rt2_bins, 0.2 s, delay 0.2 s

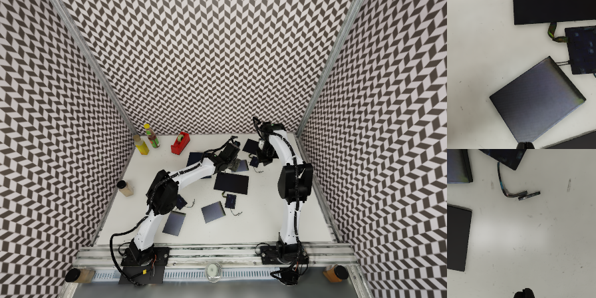R 395 -263 136, -2 -1 -100, 9 -100 1, 0. L 435 -100 107, 59 -31 -74, -49 -87 -2, 0. Camera -112 -53 880, 64 1 -77, -1 -100 -2

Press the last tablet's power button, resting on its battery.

0 128 129 127 128 128 128 255 128 128 128 128 128 128 255
